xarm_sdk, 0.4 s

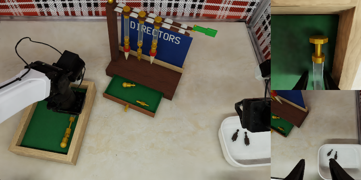R 214 -297 253, 60 7 -80, 8 -100 -3, 42. L 295 179 56, 8 -2 -100, -20 -98 0, 24. Camera -6 0 755, 47 -4 -88, -2 -100 3
right.set_servo_cartesian([213.6, -297.1, 252.9, -178.0, -36.8, 3.3])
right.set_gripper_position(412)
left.set_servo_cartesian([295.2, 178.8, 55.8, 180.0, -4.4, -11.3])
left.set_gripper_position(234)

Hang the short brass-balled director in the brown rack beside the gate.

right.set_servo_cartesian([209.7, -271.4, 254.6, -170.8, -36.8, 2.4])
right.set_gripper_position(409)
left.set_servo_cartesian([294.7, 178.6, 55.8, 180.2, -4.3, -11.2])
left.set_gripper_position(0)
